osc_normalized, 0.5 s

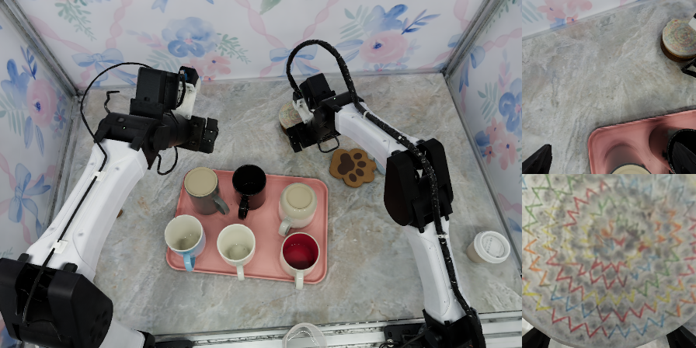R 525 -106 14, 32 11 -94, 35 -94 1, 92. L 437 176 222, 59 -21 -78, -34 -94 0, 93. Camera -1 58 834, 46 -3 -89, -7 -100 0

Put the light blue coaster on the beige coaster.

[-0.120, -0.054, 0.179, 0.003, -0.011, -0.001, -1.00, 0.000, 0.000, 0.000, 0.000, 0.000, 0.000, -1.00]
